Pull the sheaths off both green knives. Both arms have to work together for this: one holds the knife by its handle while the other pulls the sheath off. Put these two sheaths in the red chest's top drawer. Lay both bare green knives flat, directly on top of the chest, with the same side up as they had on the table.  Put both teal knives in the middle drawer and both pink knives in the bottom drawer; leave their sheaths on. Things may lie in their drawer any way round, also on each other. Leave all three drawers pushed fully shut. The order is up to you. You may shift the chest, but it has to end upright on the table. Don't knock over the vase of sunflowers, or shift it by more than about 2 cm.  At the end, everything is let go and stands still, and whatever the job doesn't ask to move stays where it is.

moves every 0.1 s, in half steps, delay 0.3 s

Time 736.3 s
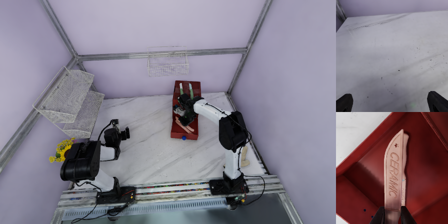C551 R520693377488598513574501567018 L412697375487544589599507511089

R501448512514500511490
R499448514516500511490
R499448514516500511490
R499452514514500511490
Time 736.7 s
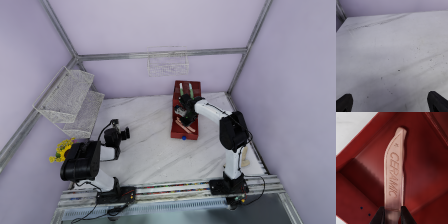C551 R522694377488599512574501567018 L412697375487544589599507511089

R499468512510500508490
R498488508504500504490
R496500506
R496502504
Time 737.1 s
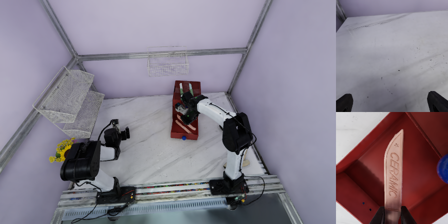C551 R523688378485597517574500567018 L412697375487544589599507511089

R496502504
R496502504
R498502504
R498502504
R498502502
R498504502
R498506500
R500506500
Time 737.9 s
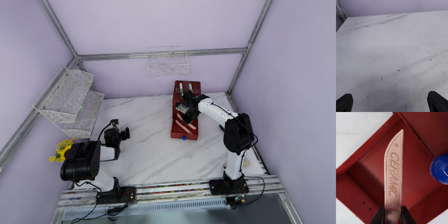C551 R523687379483597518574501567018 L412697375487544589599507511089

R500506500
R500506500
R500504500
hold
hold
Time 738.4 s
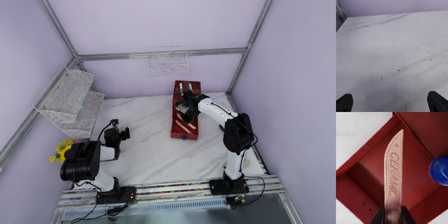C551 R522687379483597518574501567018 L412697375487544589599507511089

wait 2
R496514508504500502490
R491526518510502504490
R493556516508502502490
R498586506
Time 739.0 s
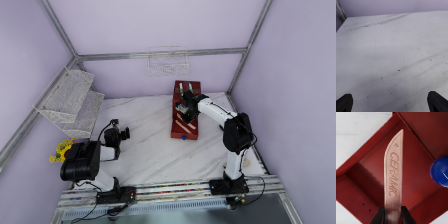C551 R522687379483597518574501567018 L412697375487544589599507511089

R502574502
R504570498500502498490
R506564496500504500490
R506558492498504498490
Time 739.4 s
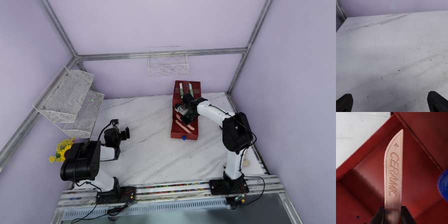C551 R522694381482596520574500567018 L412697375487544589599507511089

R508556490
R506540492
R508528492
R508518492498502498519
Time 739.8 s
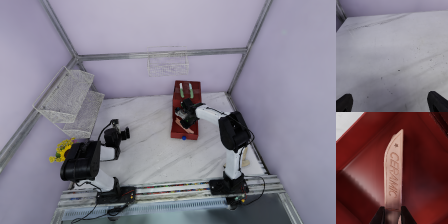C551 R522703380482597519575500567018 L412697375487544589599507511089

R508516492498502498519
R508516490496502498517
R508516490
R507516488
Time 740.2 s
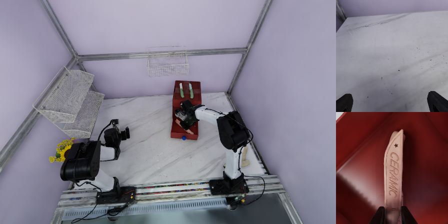C551 R522706380482596520575500567019 L412697375487544589599507511089

R507516488
R507514488
R511494483494504496500
R511472479492504496500
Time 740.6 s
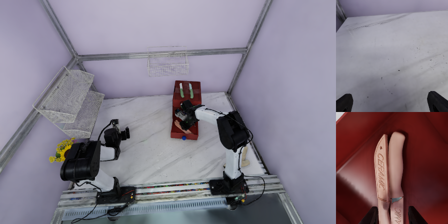C551 R522706380482596520575500567036 L412697375487544589599507511089

R505434484504512502500
R496396494518520509500
R486378493533528516500
R483380481539530520500
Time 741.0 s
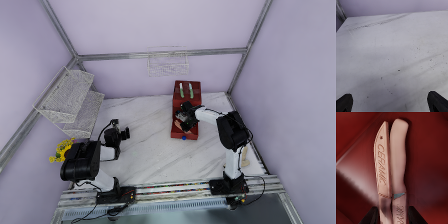C551 R523708377484598516576502565036 L412697375487544589599507511089

R488416463537534518506
R492446464535536518506
R496460468537540516506
R495460472541542516500
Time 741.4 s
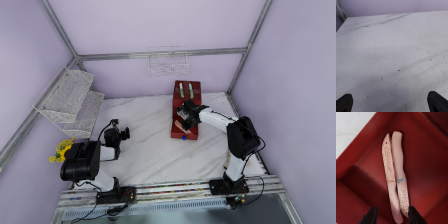C551 R522695374480594528582500557037 L412697375487544589599507511089

R493452480545542518500
R493448484547542518500
R494450490549544520500
R494454492549544520500
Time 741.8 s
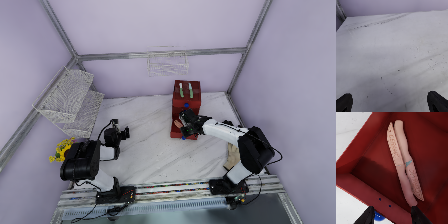C551 R521694363482589541590498544043 L412697375487544589599507511089

R496462498549544520506
R496464504551544520506
R493476514551544522506
R489486517551542524500
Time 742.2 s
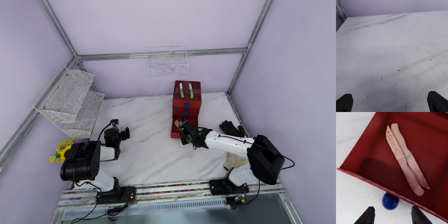C551 R520694356486580558595496530045 L412697375487544589599507511089

R486506533547534524500
R484522543543528522500
R491518566539522518500
R492502586537518516500
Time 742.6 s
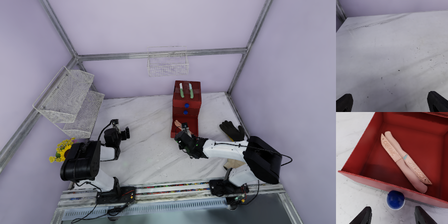C551 R518697355491568573599497515051 L412697375487544589599507511089

R490478576533512516500
R500464586533512512500
R503456594534512508500
R508460592532512506500
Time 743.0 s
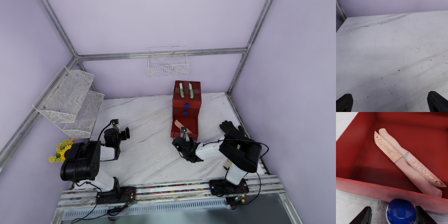C551 R518707360495560580600498507051 L412697375487544589599507511089

R507458600532512504500
R503452604532510506500
R501452598530510505500
R503454600528508503500
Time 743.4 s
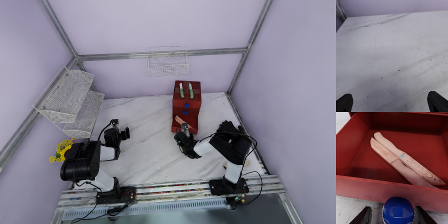C551 R520708371499553585600499502051 L412697375487544589599507511089

R501458602528506503500
R500462592524504503500
R502466586522506503500
R504470580518506503500
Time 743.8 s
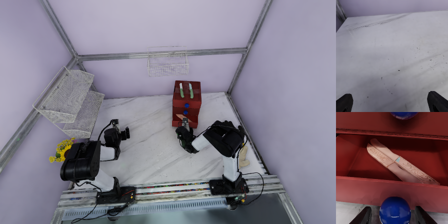C551 R522708382503547588600498498051 L412697375487544589599507511089

R503470570516504503500
R503470558514502503500
R500468540512502503500
R498468532512502503500
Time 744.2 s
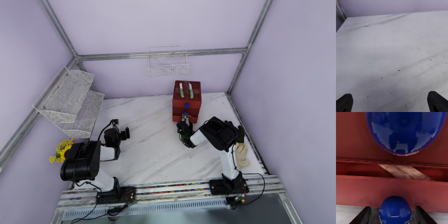C551 R524708395506542591600498494051 L412697375487544589599507511089

R499470526510502502500
R499470526510502504500
R499470526510502504500
R499470526510502504500
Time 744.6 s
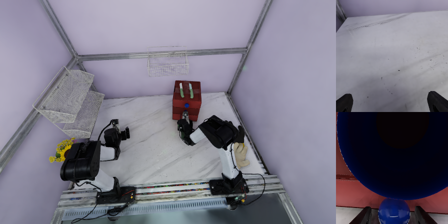C551 R524708399507541591600498494051 L412697375487544589599507511089

R499468518512504505500
R502466508512506505500
R499462480510506502500
R498456454510506502500
R497432428508506500500
R488404409508504502500
R484374409510506504500
R492368410510508504500
R502386418506508502500
R510410422502508498500
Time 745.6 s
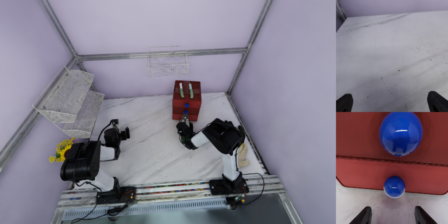C551 R522701388506540591600496495051 L412697375487544589599507511089

R519452447498510496500
R522482467498510494500
R521496483498510494500
R517492489502508496500
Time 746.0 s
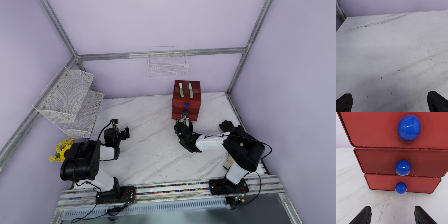C551 R518682377503536593600502497051 L412697375487544589599507511089

R512486491504506500500
R508484492504506500500
R506484492504504502500
R504486494
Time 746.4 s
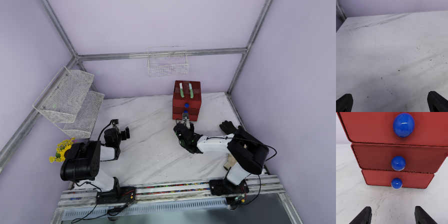C551 R520683375506538592600498495051 L412697375487544589599507511089

R504490498
R502496500
R500502500
hold
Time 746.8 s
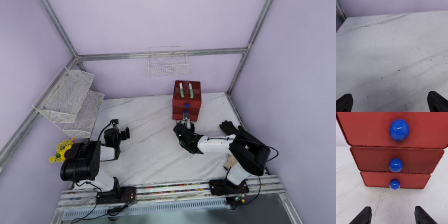C551 R521681375507536593600499493051 L412697375487544589599507511089

hold
hold
hold
hold
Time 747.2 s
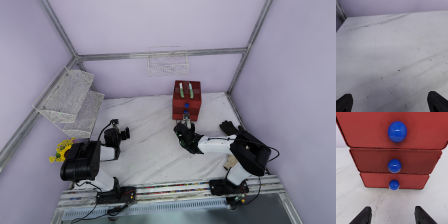C551 R521680374508536593600499492051 L412697375487544589599507511089

hold
hold
hold
hold
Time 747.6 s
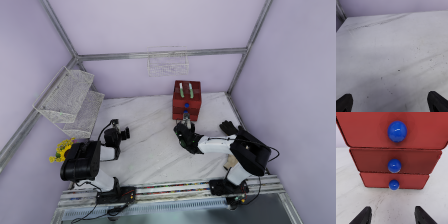C551 R521680374508536593600499492051 L412697375487544589599507511089

hold
hold
hold
hold
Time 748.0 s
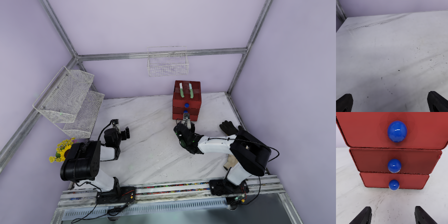C551 R521680374508536593600499492051 L412697375487544589599507511089

done
